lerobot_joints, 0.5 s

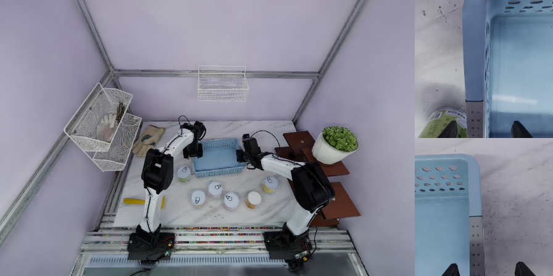R joints 23 102 60 -6 12 13, 431 -154 75, 67 7 -74, 10 -99 0, 49. L joints -24 124 108 -70 -4 -31, 404 134 81, 8 3 -100, 11 -99 -2, 48. Camera -122 68 892, 63 -2 -77, -1 -100 1
{"right_j1.pos": 23.2, "right_j2.pos": 102.2, "right_j3.pos": 60.2, "right_j4.pos": -6.0, "right_j5.pos": 11.8, "right_j6.pos": 12.8, "right_grip.pos": 56, "left_j1.pos": -23.6, "left_j2.pos": 124.5, "left_j3.pos": 108.4, "left_j4.pos": -69.9, "left_j5.pos": -3.6, "left_j6.pos": -30.6, "left_grip.pos": 55}

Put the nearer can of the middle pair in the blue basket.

{"right_j1.pos": 23.2, "right_j2.pos": 100.8, "right_j3.pos": 59.8, "right_j4.pos": -7.1, "right_j5.pos": 12.7, "right_j6.pos": 12.7, "right_grip.pos": 69, "left_j1.pos": -23.6, "left_j2.pos": 124.0, "left_j3.pos": 107.2, "left_j4.pos": -68.7, "left_j5.pos": -2.8, "left_j6.pos": -30.1, "left_grip.pos": 68}
